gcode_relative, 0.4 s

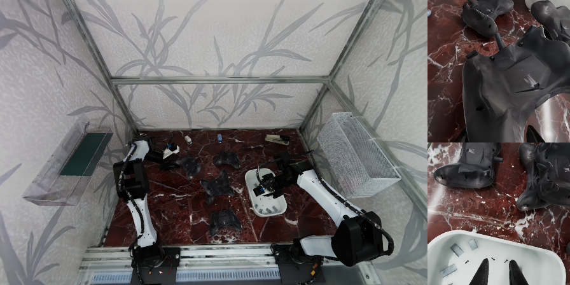R 232 -153 144, 0 55 -84, 90 37 24, 18. L 420 247 99, 5 -81 -59, -98 -16 14, 51. Camera -82 64 912, 62 -2 -79, -2 -100 0

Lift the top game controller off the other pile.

T1 G91 G1 X15.0 Y-25.2 Z-13.3 A-9.5 B-0.8 C4.2 S18.5
T2 G91 G1 X0.0 Y0.2 Z-29.3 A-0.1 B-0.1 C0.3 S12.1
